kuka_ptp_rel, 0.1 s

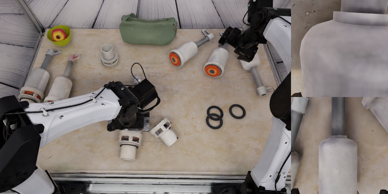R joints -3 126 114 -56 -5 29, 519 -323 122, 38 7 -92, -48 -84 -26, 85. L joints -48 104 69 -53 -3 -48, 229 69 45, 7 1 -100, 0 -100 -1, 85. Camera 5 1 695, 47 2 -88, 1 -100 -1

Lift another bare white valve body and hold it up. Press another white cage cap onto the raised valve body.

R: PTP_REL {A1 -0.01, A2 0.23, A3 -0.06, A4 0.34, A5 0.04, A6 -0.02}
R: GRIP(85.5)
L: PTP_REL {A1 0.01, A2 -0.92, A3 1.20, A4 -2.94, A5 0.10, A6 0.05}
L: GRIP(85.6)
